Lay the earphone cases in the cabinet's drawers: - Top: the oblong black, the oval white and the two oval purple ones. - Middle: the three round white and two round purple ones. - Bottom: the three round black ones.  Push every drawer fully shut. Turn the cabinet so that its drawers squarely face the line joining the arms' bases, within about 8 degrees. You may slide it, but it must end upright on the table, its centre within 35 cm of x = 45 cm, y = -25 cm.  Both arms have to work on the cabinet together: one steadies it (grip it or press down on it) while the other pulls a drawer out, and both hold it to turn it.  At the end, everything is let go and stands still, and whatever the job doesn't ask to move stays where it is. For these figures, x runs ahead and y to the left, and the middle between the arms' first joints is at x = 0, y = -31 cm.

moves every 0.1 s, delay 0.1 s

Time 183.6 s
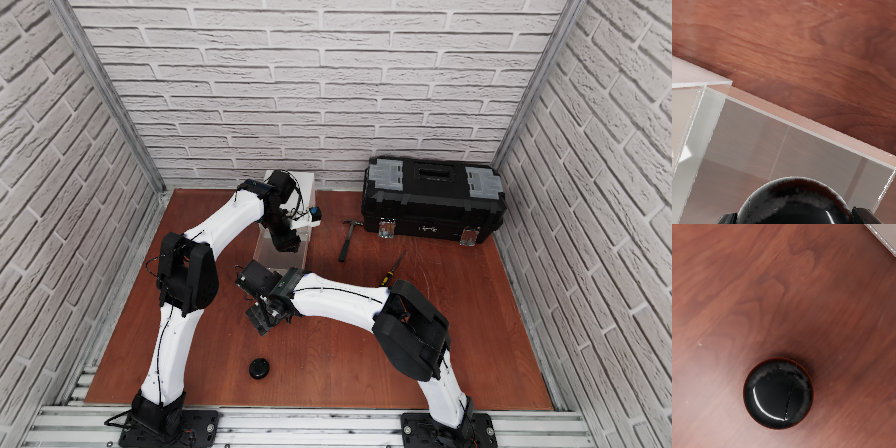C552 R464702336475592529575500566072 L473702388523597513535504406050

R498512499498501497500
R499512499498501497500
R500512498498501497500
R501507498
R501502499
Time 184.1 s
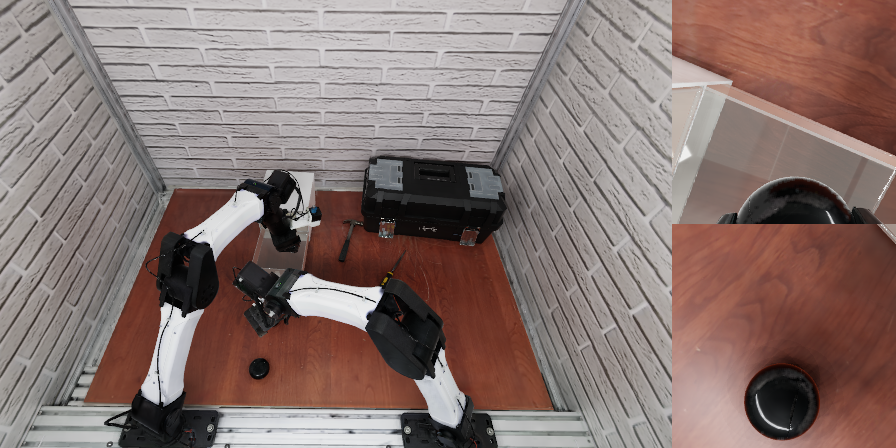C552 R463705336477593527576500565072 L473702388523597513535504406050

hold
hold
hold
hold
hold
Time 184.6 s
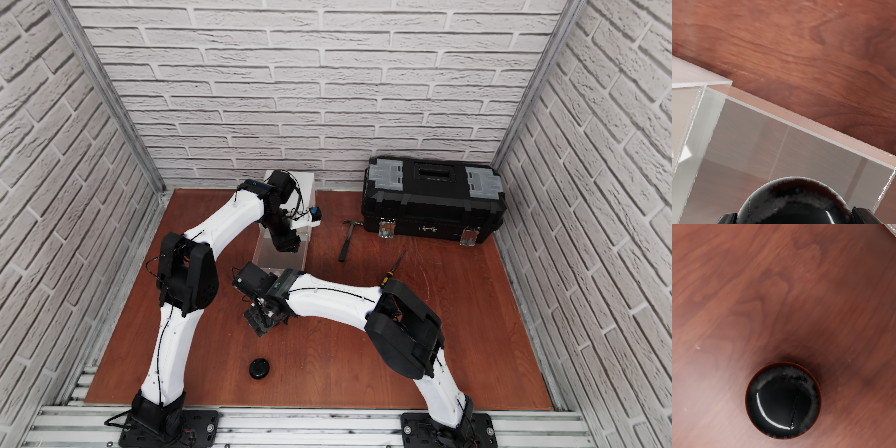C552 R463705336477593527576500565072 L473702388523597513535504406050

hold
R500503501 L500503500
R499507502 L500507500
R497515503 L500517500
R495522505 L500526498
R495520505 L499524497
R496519505 L499523498
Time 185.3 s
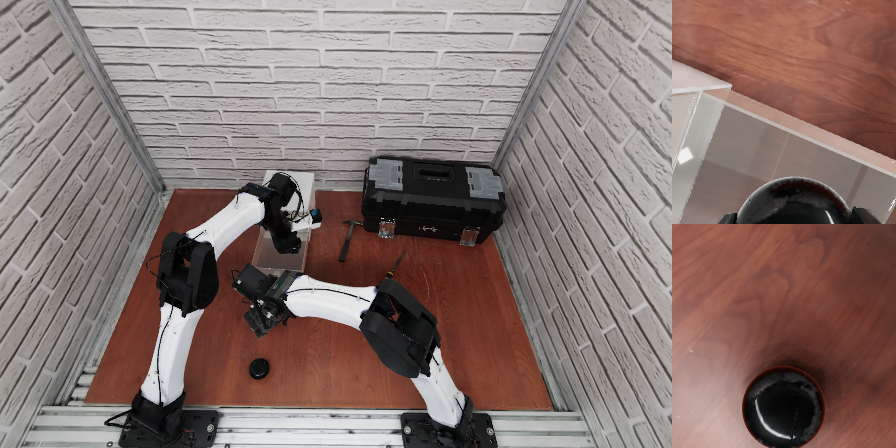C552 R462710336478594527576499565072 L474706388523596513535505406050

R497516504 L500522500
R497516504 L499524499
R499517503 L499522498
R500514503 L499518498
R501514502 L498516497
